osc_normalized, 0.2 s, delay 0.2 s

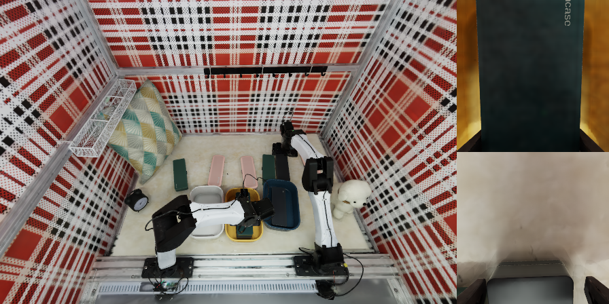R 565 -261 29, 30 -5 -95, -14 -99 1, 82. L 184 -11 58, 35 -1 -94, 0 -100 1, 68. Camera -118 54 888, 64 0 -77, -1 -100 -1

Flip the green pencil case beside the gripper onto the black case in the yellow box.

[0.001, -0.001, 0.002, 0.000, 0.000, 0.000, -0.85, 0.000, -0.001, 0.002, 0.000, 0.000, 0.000, -0.18]
